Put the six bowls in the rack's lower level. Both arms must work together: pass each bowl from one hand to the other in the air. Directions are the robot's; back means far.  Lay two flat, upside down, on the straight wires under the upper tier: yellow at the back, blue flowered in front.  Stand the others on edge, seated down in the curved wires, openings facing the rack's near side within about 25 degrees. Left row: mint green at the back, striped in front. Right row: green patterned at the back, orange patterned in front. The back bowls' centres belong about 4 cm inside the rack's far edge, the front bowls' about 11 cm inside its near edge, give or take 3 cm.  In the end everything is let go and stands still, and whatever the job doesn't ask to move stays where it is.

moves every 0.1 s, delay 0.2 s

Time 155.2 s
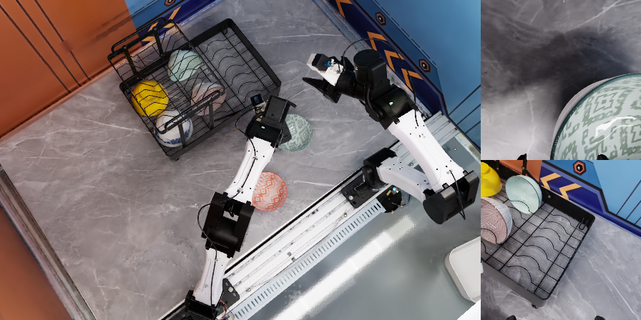C574 R540783397428546551546477586042 L520834371515593532592474531041

L502518499
L502515501
L503512502
L503511501
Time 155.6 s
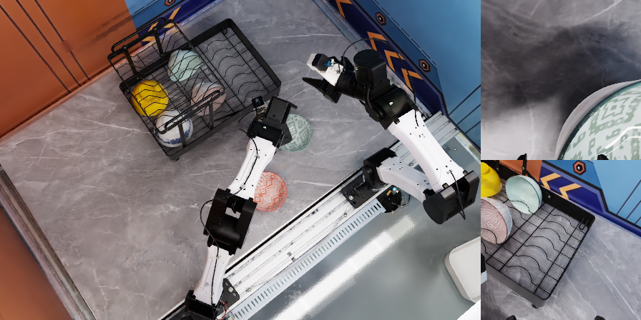C574 R540783397428546551546477586042 L520838371515594530592476531041

L502510500499500501473
L501508499499500501473
L500507499499500501486
L500504500
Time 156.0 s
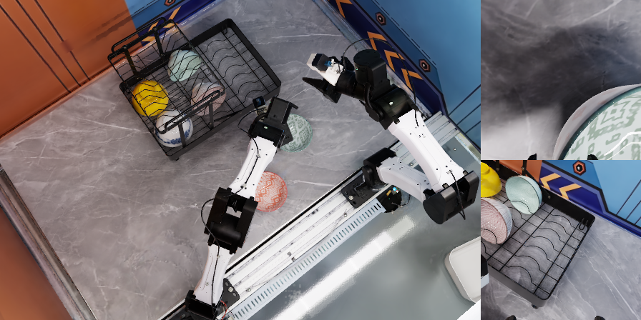C574 R540783397428546552546477586042 L521840371515594531592475531022

L500504500
L500504500
L501502500500500500486
L501501500501500500486
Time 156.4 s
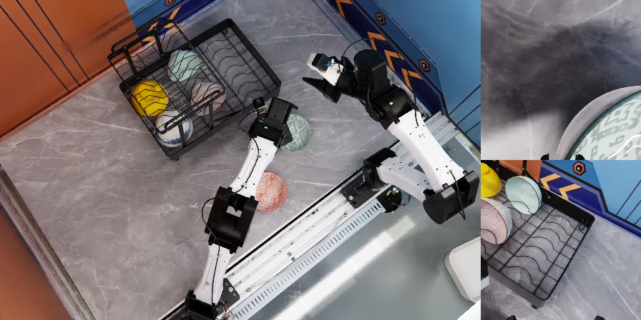C574 R540783397428546552546477586042 L521841371514594530592476531015

L501500500501500500495
L498502499
L498501499
L498501499
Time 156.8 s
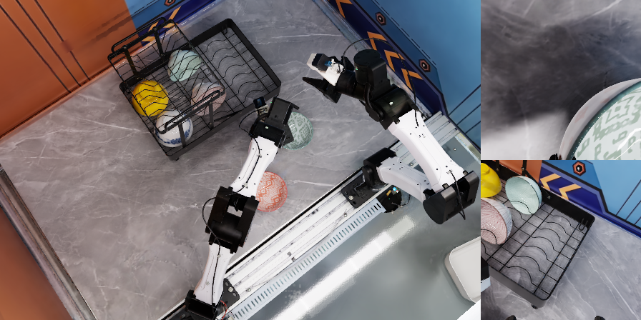C574 R540783397428546552546477586042 L521841371514594531592476531005

L499501499
L498501498
L498501497
L498501497
